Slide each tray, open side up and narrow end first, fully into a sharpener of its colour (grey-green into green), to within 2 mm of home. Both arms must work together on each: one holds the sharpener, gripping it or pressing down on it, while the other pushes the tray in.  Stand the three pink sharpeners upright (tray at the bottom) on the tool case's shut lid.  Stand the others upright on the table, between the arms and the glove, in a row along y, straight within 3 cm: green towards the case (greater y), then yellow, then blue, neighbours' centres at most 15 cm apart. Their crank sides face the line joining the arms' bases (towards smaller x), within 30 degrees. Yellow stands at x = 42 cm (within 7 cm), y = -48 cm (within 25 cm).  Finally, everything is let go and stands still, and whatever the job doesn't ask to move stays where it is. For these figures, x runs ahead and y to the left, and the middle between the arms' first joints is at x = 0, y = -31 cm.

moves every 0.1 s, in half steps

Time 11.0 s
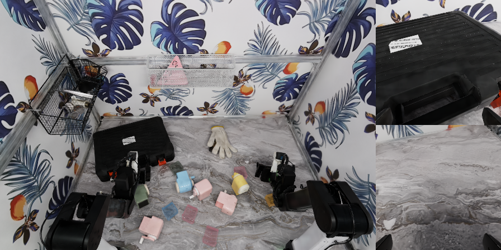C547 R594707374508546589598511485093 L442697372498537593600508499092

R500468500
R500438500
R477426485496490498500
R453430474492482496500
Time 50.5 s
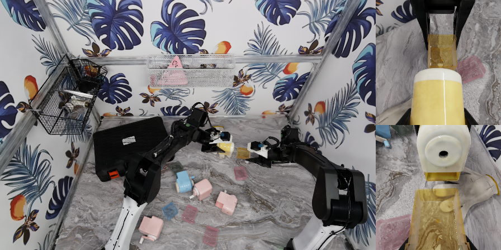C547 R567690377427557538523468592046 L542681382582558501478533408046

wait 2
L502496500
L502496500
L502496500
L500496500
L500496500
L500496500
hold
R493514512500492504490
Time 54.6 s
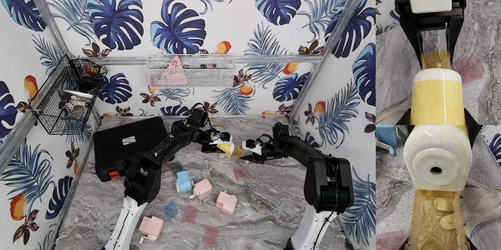C547 R561693381420553528513471595046 L542681381582558501478532408046

R500482494
R500478496
R500476498
R500474500506500498490
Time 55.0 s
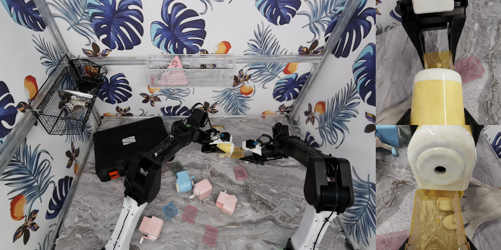C547 R561693380420554527513473595046 L542681381582558501478532408046

R500474500508500498490
R498472502508500498490
R496474504508500498490
R494472504508500498490
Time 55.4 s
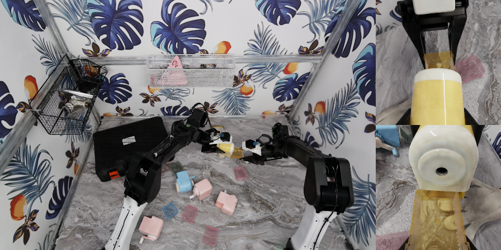C547 R560694380420554526513473595046 L542681381582558501478532408046

R494472506508502498490
R496472510510502498490
R493472514510502498490
R493470516512500499490
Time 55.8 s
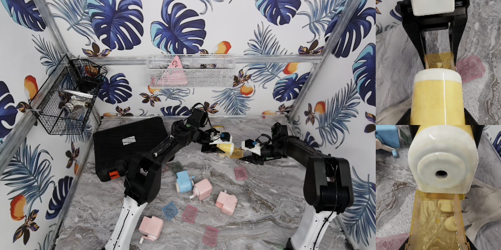C547 R560694380420554526514474596046 L542681382581558501478532408046

R491470518512500499490
R489472516512500499490
R487474515512500499490
R489474514512498499490
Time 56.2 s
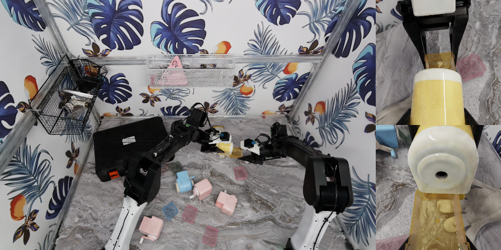C547 R559694380420554527514474596046 L541681382581558502479532408046

R491474512512498499490
R493474512512498501490 L502498498
R493474512512498501490 L502498498
R493474512512498501490 L502498498
R493476512512498501490 L502498498
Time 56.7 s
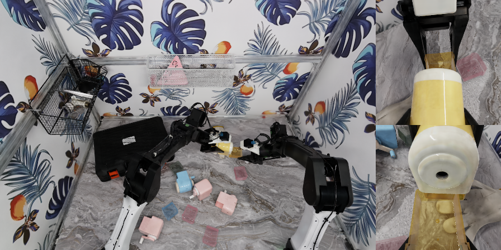C547 R559693381420554527514474595046 L541681382581558502479532408046

R494476510510498500490 L504498498
R496476508510500500490 L504498496
R496478508508500500490 L504500496
R498482504506500500490 L506498496
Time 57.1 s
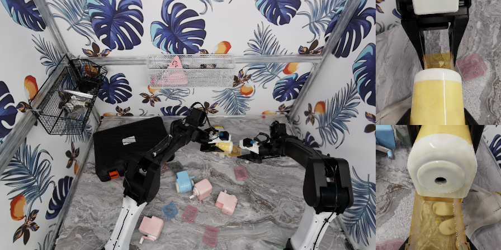C547 R558692382421554528513470594046 L540681383582558502479533408046

R500488502 L504502496
R500492502 L504506496
R500492502 L504506496
R500492500 L504504496
R500492500 L504504496
R500494500 L504506496
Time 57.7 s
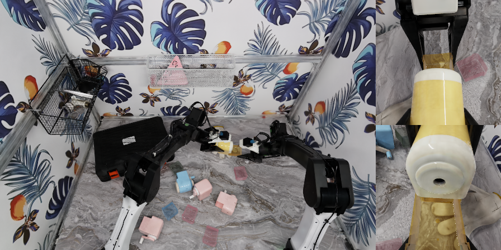C547 R558691382421554529514469594046 L540680383582557502479533408046

R500496500 L502506496
L502508496
L502508496
R496496502502502504490 L502508496
R490494506504504504490 L502506496
R484496505504508502490 L502508496
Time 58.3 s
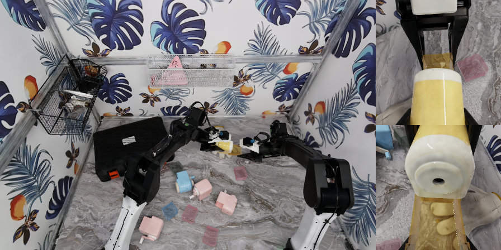C547 R558691382421554530515469594046 L541680383582557502479534408046

R478498503504510502490 L502508496
R476504497500508500490 L500510498
R478508499500508500490 L496512502
R476508501500506500490 L496512502
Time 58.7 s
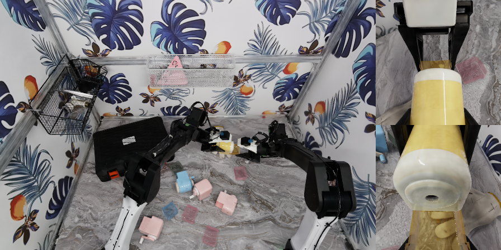C547 R556690382423554534519468593046 L541679382582557501479533408046

R474510503502506500490 L496512502
R478508503 L496510502
R486508501 L498510502
R492506502 L498508502
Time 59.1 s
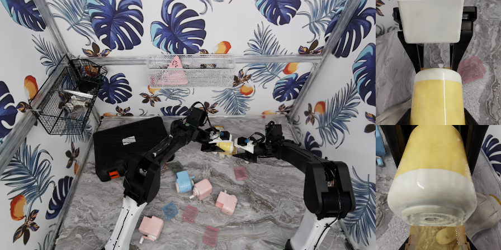C547 R553691383423554535520469593046 L541680382582557501479533408046

R494506500 L498508502
R496506500 L498508502
R496506500 L498508502
R496506500 L498508502
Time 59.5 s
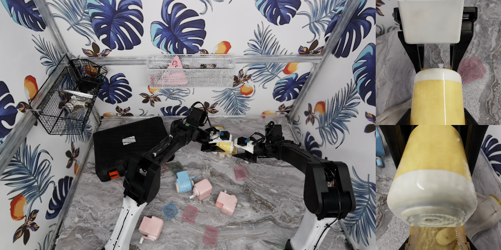C547 R553691383423553535521469593046 L541680382582557502479533408046

R496506500 L498508502
R498504500 L498506502
R502504500 L498506502
R504504500 L496506504
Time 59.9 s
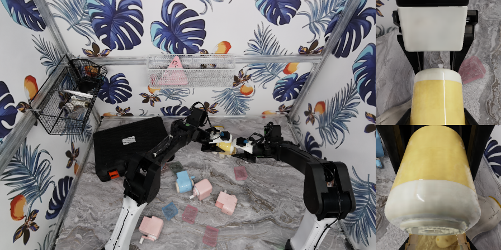C547 R552691383423553536521468592046 L541680382582557501478533408046

R504504500 L496506504
R504504500 L496506504
R504504498 L498506504
R500506500498502498514 L498506504
R498506502498502498506 L498506504
R498506502498502498527 L498504504
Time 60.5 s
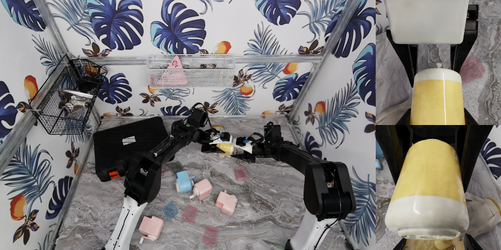C547 R551690383423552536521466592058 L542682382581558500478532408046

R502512500496502498519 L496494504
R506516500494504498512 L498486504
R508520498492504498500 L498480506504498498490
R508522496490504498500 L500480506506498498490
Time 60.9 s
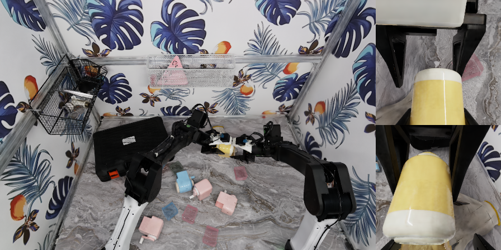C547 R551689384422551537521465591073 L541683381581559500478530407046

R508522496492502496500 L498480506506498498490
R527518487490504494500 L498480506
R545514478490506492500 L500480504
R555508473490506490500 L500480502
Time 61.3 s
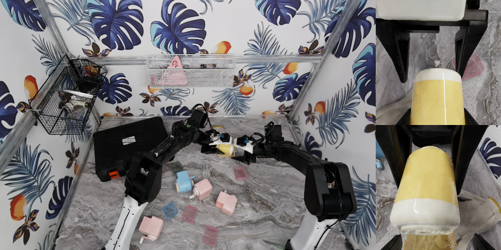C547 R553690382423553537522467592073 L541683381581559500478530407046

R562500469495506488500 L502482502
R543502474496502490490 L500482502
R525508479496500492490 L500482502
R509516484494498494460 L500482500
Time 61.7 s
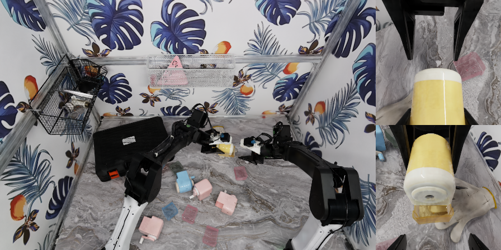C547 R559687380425554539523466591064 L541683382581559501478531408046

R503516488494500494460 L500486500
R494516494496500494473 L500490500
R486514497496500494493
R476518501
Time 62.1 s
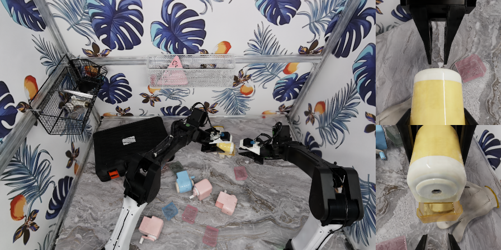C547 R559688380426556538522467592021 L541681382581558502479533408046

R468520506 L500504500
R472520509 L500504498
R479522511 L500504500
R483526511496504498500 L500504500
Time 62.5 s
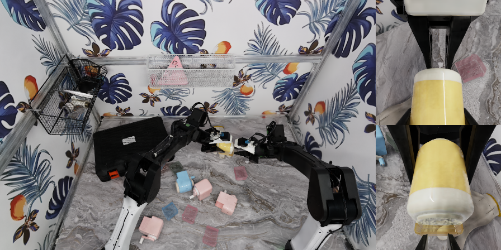C547 R553688381426555538521466592021 L541681382581558502479533408046

R482528509494504498500
R484530509494504498500
R486534507492504496500
R492534506492502496500
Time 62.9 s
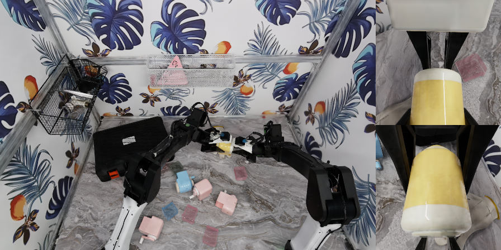C547 R551687382426555539522466591021 L541681382581558502479533408046

R492532504494500496500
R510528496494500498500
R530524491494500498500
R551520484494500498500
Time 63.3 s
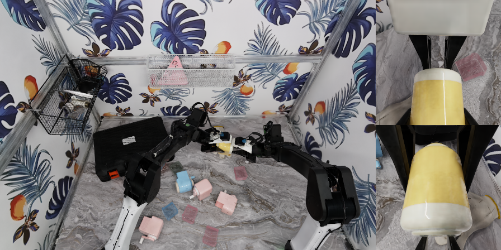C547 R553688382427556539523466591021 L541681382581559502479533408046

R561518479494498498500
R557512475494498498500
R537508474496494500500
R527502473496494500500
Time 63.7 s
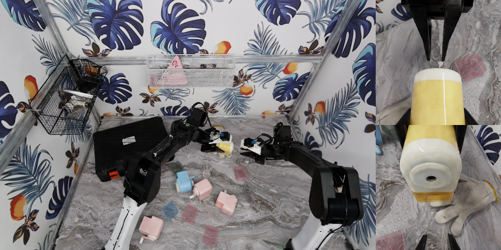C547 R562690380428557539524467591021 L541681382581558502479533408046

R523500477498494500500
R523498479
R521496483
R517496485
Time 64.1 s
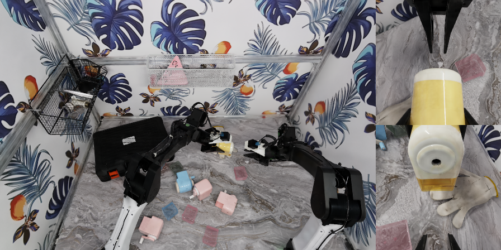C547 R565690379428557538523468592021 L541681382581558502479533408046

R517496485
R517494487
R515492489
R508492490
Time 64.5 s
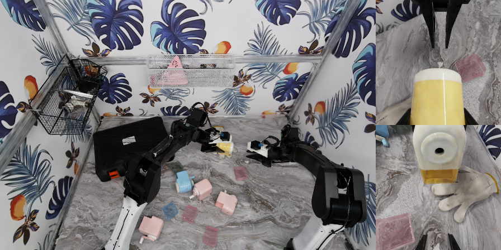C547 R568690377428558538523469592021 L541681382581558502479533408046

R504490494
R502490496
R502490496
R502490498
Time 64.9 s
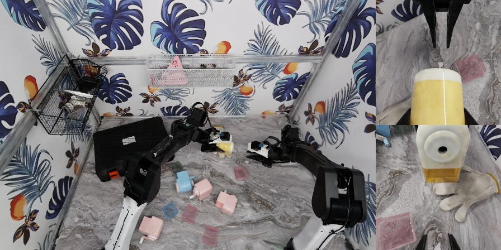C547 R568690377427558537523469592021 L541680382581558502479533408046

R502490498
R502490498
R502490500
R500494500
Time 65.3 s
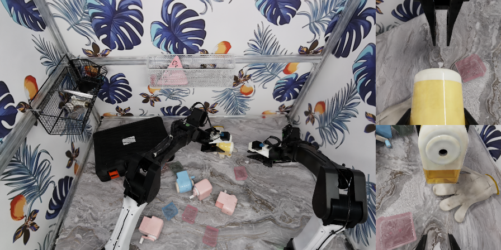C547 R568689377427557537522468592021 L541680382581558502479533408046

hold
hold
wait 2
L502508496496484496490
L502510492492470492490
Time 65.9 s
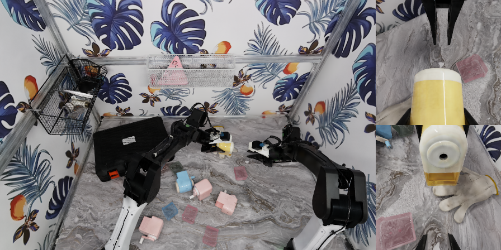C547 R568689377427557537522468592021 L541684381581558503481530407046

L503512488490456490490
L508478496499448486490
L514444511509444480490
L511432521511440477490
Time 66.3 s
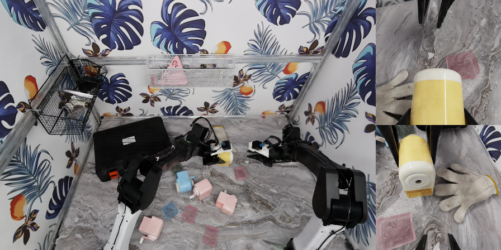C547 R568689377427557537522468592021 L542692376580559513501521402046

L507438524511438477490
L503452522509436478490
L499460520507434480490
L497460518507434482490
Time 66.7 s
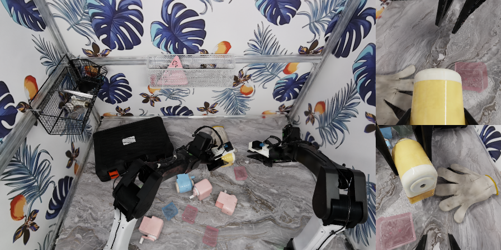C547 R568689377427557537522468592021 L543693374576556532527518405046

L495454520507432482490
L491450520509432482490
L489450519509430482490
L485454519507430482490
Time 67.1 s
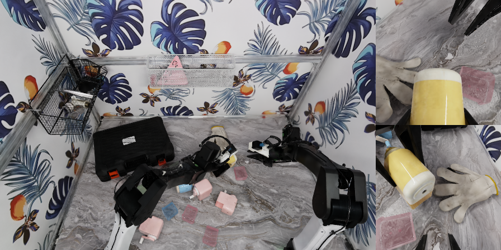C547 R568689377427557537522468592021 L545695373568556548548516414046

L481458519505428484490
L477460517505428486490
L473466515503428488490
L473470513500428490490
